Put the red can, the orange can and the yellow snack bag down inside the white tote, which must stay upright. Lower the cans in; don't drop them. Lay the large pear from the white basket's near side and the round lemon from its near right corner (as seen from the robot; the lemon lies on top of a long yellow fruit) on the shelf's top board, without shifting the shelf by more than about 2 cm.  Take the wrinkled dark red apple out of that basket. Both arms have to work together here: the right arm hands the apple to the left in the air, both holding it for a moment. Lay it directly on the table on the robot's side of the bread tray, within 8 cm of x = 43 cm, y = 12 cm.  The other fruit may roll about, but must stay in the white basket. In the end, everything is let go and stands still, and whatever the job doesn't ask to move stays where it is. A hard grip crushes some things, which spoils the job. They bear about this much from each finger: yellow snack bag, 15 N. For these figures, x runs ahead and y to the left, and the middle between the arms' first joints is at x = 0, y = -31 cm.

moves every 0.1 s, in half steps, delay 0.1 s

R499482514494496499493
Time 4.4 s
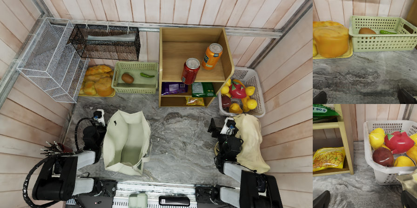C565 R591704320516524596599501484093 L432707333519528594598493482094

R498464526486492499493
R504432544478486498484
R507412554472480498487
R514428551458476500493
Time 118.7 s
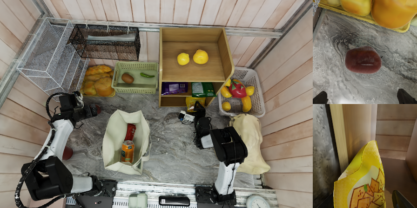C565 R563721350502522598500402522070 L403705336497586551597490523092

R500496500502500502495
R500496500502500502495
R500494500502500502495
R500494500502500502495
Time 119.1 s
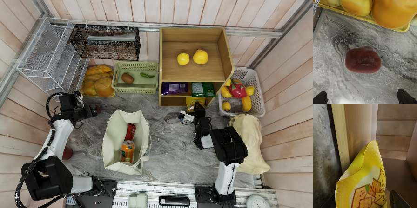C565 R563721350502522598500402522063 L403705336497586551597490523092

R500496500502500500495
R500496500502500500495
R500498500500500500495
R500500500500500500495
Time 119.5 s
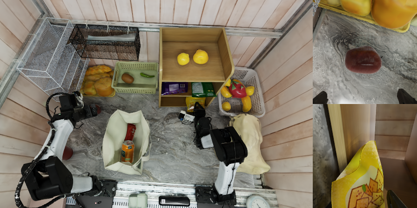C565 R563720351501521598500402521056 L403705336497586551597490523092

R500502500500500500495
R502502500500500500495
R500500500500500500495
R500500500500500500495
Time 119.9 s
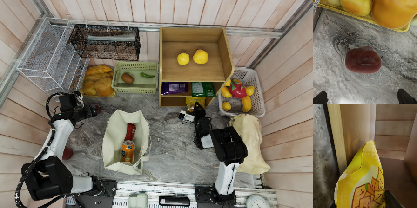C565 R563720351501521598500402521049 L403705336497586551597490523092

R500500500500500500495
R500502500500500500495
R500500500500500500495
R500500500500500500495
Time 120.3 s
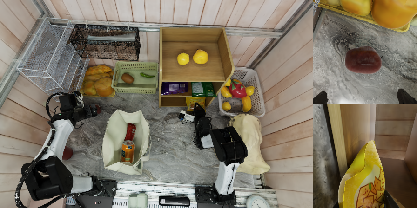C565 R563720351501521598500402521043 L403705336497586551597490523092

R500500500500500500495
R500500500500500500495
R487484487498498500508
R472468476496494498500
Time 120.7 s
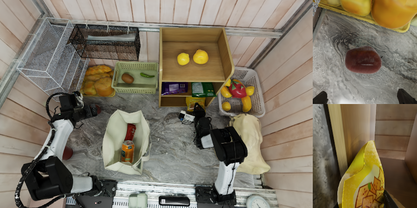C565 R563720351501521598500402521042 L403705336497586551597490523092

R452448456492488497500
R435428443490482495500
R418414431489478493500
R413420419485476489500
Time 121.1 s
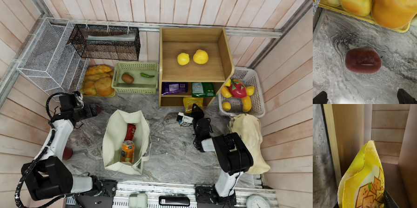C565 R556712345495522597498402522042 L403705336497586551597490523092

R410434407479474484500
R414444403474472480500
R422448404472474476500
R428450406470474474500
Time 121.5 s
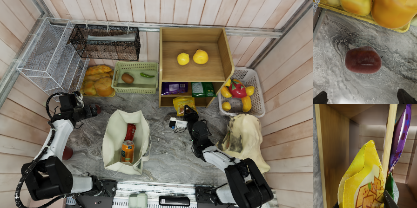C565 R540694334480524595493403523042 L403705336497586551597490523092

R435438415472474472500
R439418423476474472500
R448408426477474470500
R452408426477472468500
